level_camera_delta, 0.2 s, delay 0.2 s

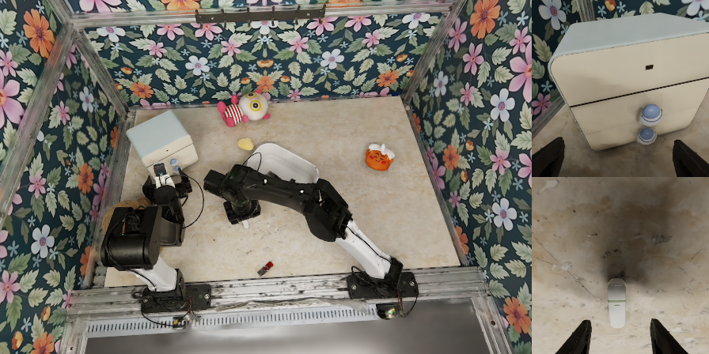R -81 957 381, 2 100 -1, 94 -1 34, 48. L -340 893 503, -34 23 91, 94 8 33, 92. Camera 994, -1 87 49, 100 1 0

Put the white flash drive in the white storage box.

R497517499500500501499 L500500500
